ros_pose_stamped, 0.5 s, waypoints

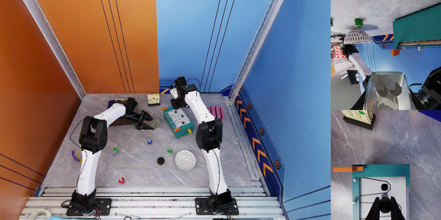R 531 -134 142, 39 17 -91, 43 -90 2, 15. L 391 12 135, -28 -93 -26, 95 -31 9, 45. Camera -134 -58 879, 65 0 -76, 0 -100 0
right_pose: {position: {x: 0.5313, y: -0.1337, z: 0.1415}, orientation: {x: -0.951, y: -0.219, z: -0.213, w: 0.040}}
right_gripper: {position: 0.0153}
left_pose: {position: {x: 0.3914, y: 0.0123, z: 0.1351}, orientation: {x: 0.657, y: 0.445, z: -0.471, w: 0.385}}
left_gripper: {position: 0.0450}

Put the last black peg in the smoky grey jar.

right_pose: {position: {x: 0.4907, y: -0.1013, z: 0.2302}, orientation: {x: -0.913, y: -0.251, z: -0.296, w: 0.127}}
right_gripper: {position: 0.0000}
left_pose: {position: {x: 0.3914, y: 0.0123, z: 0.1351}, orientation: {x: 0.657, y: 0.445, z: -0.472, w: 0.385}}
left_gripper: {position: 0.0342}
